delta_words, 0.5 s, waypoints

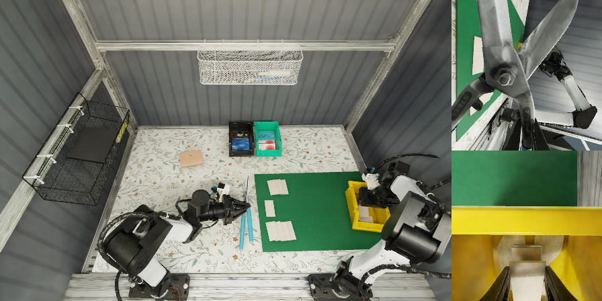R 538 855 393, 2 98 20, 99 1 -13, 35. L 59 772 341, 97 16 20, 12 -97 20, 13. Camera 900, -2 79 61, 100 2 0

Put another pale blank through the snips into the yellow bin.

R right 0 tipaway 0 open 15 L right 0 tipaway 0 close 13
